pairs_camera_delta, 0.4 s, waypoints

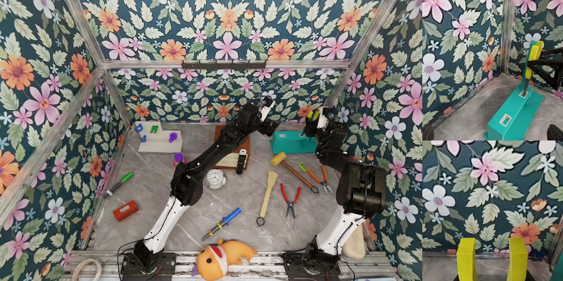R 479 -100 941, -4 -69 72, 100 -4 2, 43. L 258 -104 874, 76 -34 55, 63 60 -50, 93. Camera 889, -1 -64 -77

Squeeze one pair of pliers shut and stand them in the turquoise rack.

R: position x=+0 y=+1 z=+4 rotation rx=-0.3 ry=+0.3 rz=+0.3 grip=-43 | L: position x=+0 y=+0 z=+0 rotation rx=+0.3 ry=-0.1 rz=-0.3
